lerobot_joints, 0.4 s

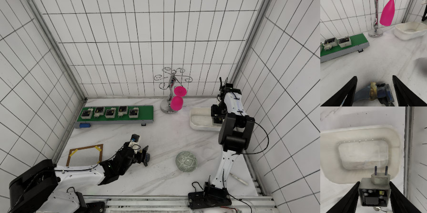R joints -21 116 103 -66 -1 -6, 407 -458 125, 19 -6 -98, -25 -97 1, 59. L joints -58 83 29 26 -28 -13, 265 21 117, 80 -43 -43, -48 -88 -2, 76. Camera -135 -68 860, 67 -4 -74, -9 -100 -2
{"right_j1.pos": -21.4, "right_j2.pos": 116.2, "right_j3.pos": 103.1, "right_j4.pos": -65.9, "right_j5.pos": -0.8, "right_j6.pos": -6.1, "right_grip.pos": 63, "left_j1.pos": -57.8, "left_j2.pos": 83.5, "left_j3.pos": 29.2, "left_j4.pos": 25.8, "left_j5.pos": -27.8, "left_j6.pos": -12.7, "left_grip.pos": 82}

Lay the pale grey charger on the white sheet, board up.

{"right_j1.pos": -9.3, "right_j2.pos": 101.2, "right_j3.pos": 84.8, "right_j4.pos": -70.2, "right_j5.pos": 1.0, "right_j6.pos": 18.7, "right_grip.pos": 48, "left_j1.pos": -58.4, "left_j2.pos": 81.6, "left_j3.pos": 27.9, "left_j4.pos": 29.7, "left_j5.pos": -29.3, "left_j6.pos": -11.1, "left_grip.pos": 83}
